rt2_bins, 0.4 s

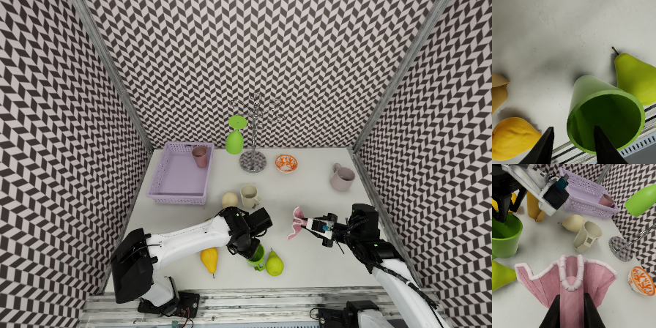R 250 -139 196, 39 81 -43, 88 -18 44, 18. L 175 61 110, 9 -10 -99, -42 -91 6, 42. Camera -69 44 879, 63 5 -77, 9 -100 1

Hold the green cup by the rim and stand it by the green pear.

0 135 127 105 79 158 112 255 157 188 165 120 91 151 141
